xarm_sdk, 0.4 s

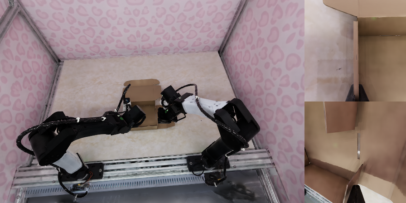R 219 -88 43, -1 46 -89, -1 -89 -46, 0. L 252 74 39, 57 0 -82, -1 -100 -1, 6. Camera -128 -24 857, 50 -3 -86, -7 -100 0
right.set_servo_cartesian([219.3, -88.3, 42.7, -152.6, 0.6, -0.3])
right.set_gripper_position(0)
left.set_servo_cartesian([251.9, 74.1, 38.7, -179.6, -34.9, -0.7])
left.set_gripper_position(51)

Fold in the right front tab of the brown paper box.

right.set_servo_cartesian([225.5, -84.1, 44.1, -152.4, 0.5, -0.3])
right.set_gripper_position(3)
left.set_servo_cartesian([252.1, 74.2, 38.8, -179.5, -35.0, -0.7])
left.set_gripper_position(37)
